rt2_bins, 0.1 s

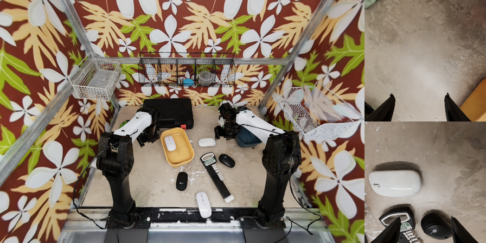R 389 -175 94, 5 7 -100, 5 -100 -7, 67. L 352 265 96, -5 27 -96, 60 -76 -24, 63. Camera -46 63 795, 63 0 -78, 0 -100 0

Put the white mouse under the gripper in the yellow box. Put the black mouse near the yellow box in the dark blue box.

0 122 135 128 128 128 127 78 127 134 127 130 125 131 87
